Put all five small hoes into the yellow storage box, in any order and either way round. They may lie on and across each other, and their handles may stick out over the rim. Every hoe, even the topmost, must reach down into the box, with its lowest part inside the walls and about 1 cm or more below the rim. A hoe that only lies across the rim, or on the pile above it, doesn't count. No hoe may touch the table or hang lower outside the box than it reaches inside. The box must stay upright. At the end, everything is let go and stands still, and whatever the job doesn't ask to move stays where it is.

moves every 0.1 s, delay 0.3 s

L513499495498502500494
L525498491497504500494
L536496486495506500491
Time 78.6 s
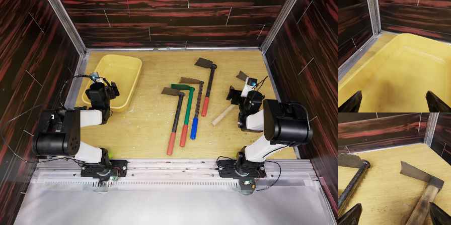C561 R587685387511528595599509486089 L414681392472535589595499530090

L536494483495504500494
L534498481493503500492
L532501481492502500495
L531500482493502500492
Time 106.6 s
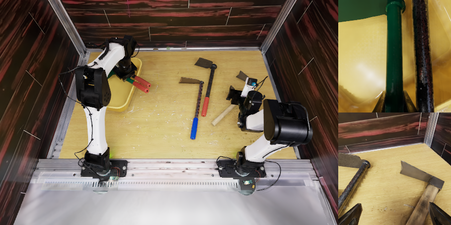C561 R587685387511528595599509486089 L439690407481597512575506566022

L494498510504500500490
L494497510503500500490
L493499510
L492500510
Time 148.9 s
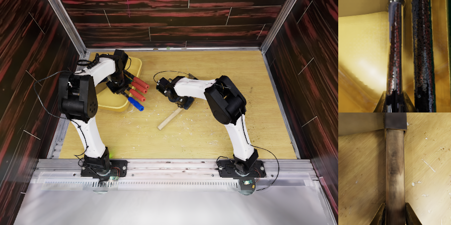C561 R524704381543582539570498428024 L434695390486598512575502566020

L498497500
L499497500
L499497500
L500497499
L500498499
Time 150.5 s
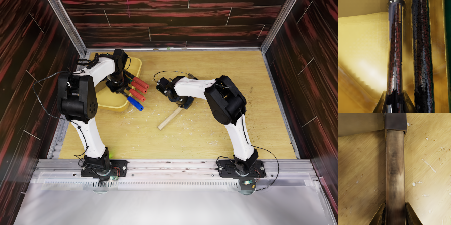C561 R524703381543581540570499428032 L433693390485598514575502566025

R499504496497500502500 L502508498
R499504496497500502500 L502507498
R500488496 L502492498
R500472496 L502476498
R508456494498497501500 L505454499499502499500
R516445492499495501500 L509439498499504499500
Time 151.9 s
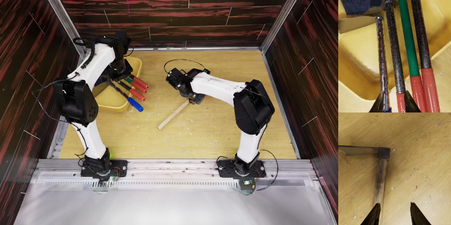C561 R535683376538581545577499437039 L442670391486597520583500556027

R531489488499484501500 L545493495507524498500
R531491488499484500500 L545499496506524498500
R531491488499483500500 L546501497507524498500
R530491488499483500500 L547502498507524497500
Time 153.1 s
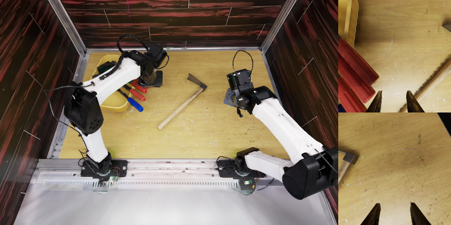C561 R571669361521581555594500465039 L479671384506593537600496494033

R514498488497479501500 L550523500506524498500
R502500494498482502500 L550526500506523498506
R494499500499485502500 L550526499506523498500
R489497504501488502500 L549525499506523497507
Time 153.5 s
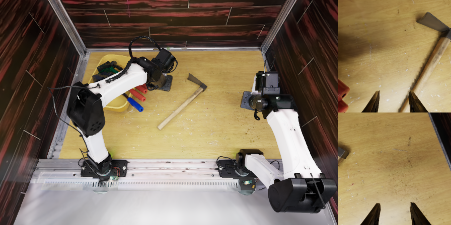C561 R585665354515582556597498476039 L493674383518589542595495470041

R491496506503492502500 L547523499506522497505
R494495506503495502500 L537518500505518497500
R495495507504496502500 L532516499505516497500
R497495507503498502500 L529515499504514497500
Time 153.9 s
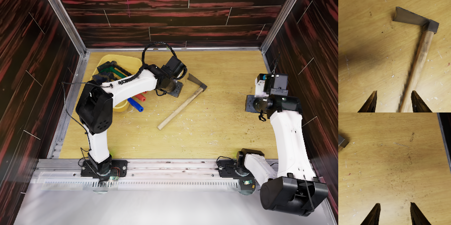C561 R586666352510584553599497486039 L506681382526587542587497451048

R498495506503499501500 L528515498503513498500
R500495505 L527516497502512498500
R500497503 L523513497502510498500
R501499502 L521509498502509497506
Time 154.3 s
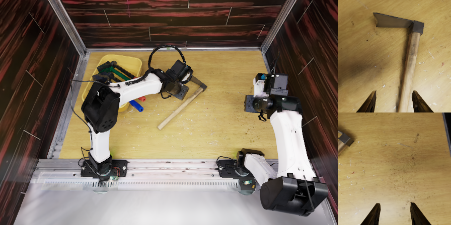C561 R584666352506584555600499490039 L513684382532585542580499441050

L520507499502508497506
L519508499502508497500
L520510498501508498500
L520510498501508498500
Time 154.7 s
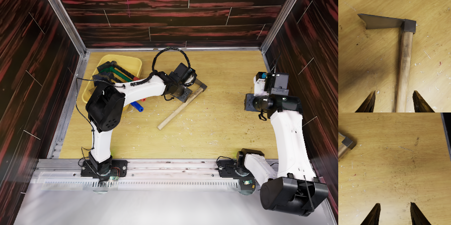C561 R584665353506582556600499490039 L517687381534585541576500436052

L519508498501507497500
L517504499501506497500
L515501500501505496500
L514500500501504496500
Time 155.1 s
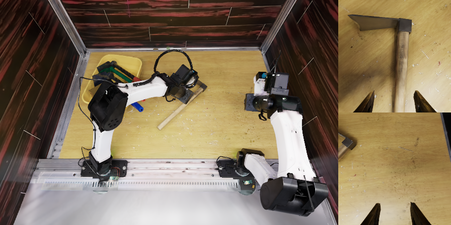C561 R584664354506582557600499490039 L519690380535585540573501432055

L513500500501504496500
L513501500501504497500
L511501500501503497500
L508501500
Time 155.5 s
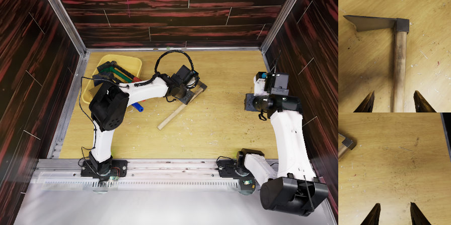C561 R584664354506582557600499490039 L520690380537584540572501431055

L505499501
L502497501
L500498501
hold
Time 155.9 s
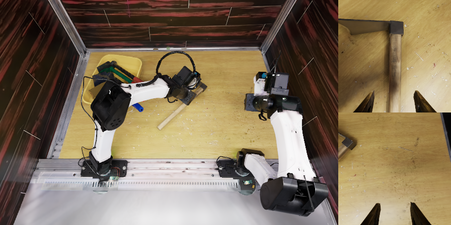C561 R584664354506582557600499490039 L523691380539583539570500429055

hold
L501512503500501501500
L502523504
L502525504
L500528502
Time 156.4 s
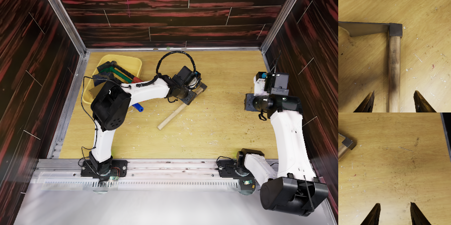C561 R584664354506582557600499490039 L523690380540583539570500429055

L497525501
L496525500
L495526498
L495523497
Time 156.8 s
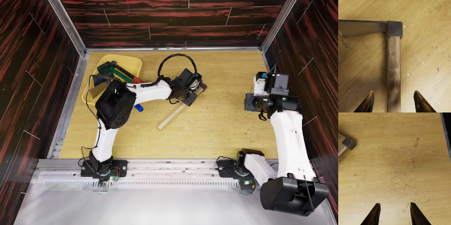C561 R584664354506582557600499490039 L525696382541582539569500428055

L494520497
L494518497
L494519497
L493521496
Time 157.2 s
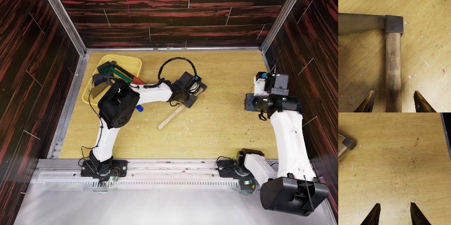C561 R584664354506582557600499490039 L526700382541582540569500428055

L493522496497500502500
L493519496497500502500
L493515496498500502500
L492513496
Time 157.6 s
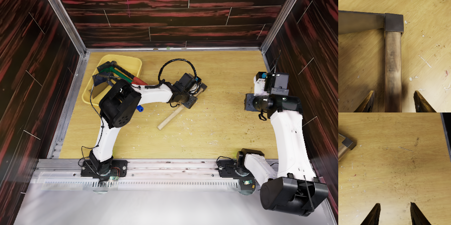C561 R584664354506582557600499490039 L526702382542581540569500428055

L492512496498499502500
L492511496498499502500
L492511496498499502500
L492510497498499502500
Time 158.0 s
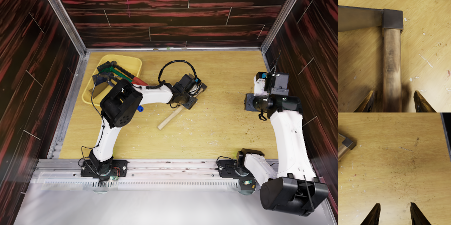C561 R584664354506582557600499490039 L526704382542581540569500427055

L495506499
L497502501
L498502501
L498502501
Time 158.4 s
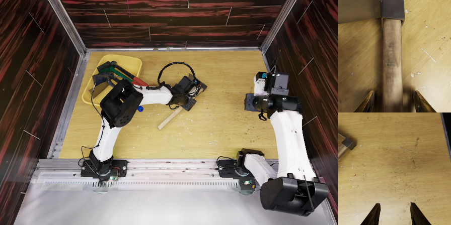C561 R584664354506582557600499490039 L525706381541583538569500427055

L498502500
L499502500
L499502500
L499502499
L499502499
L499502499
L499502499
L499502499
L499501499
L499501499499500501460
L499501499499500501460
L499501499499500501462
L499502498499500501477
L499501498499500501477
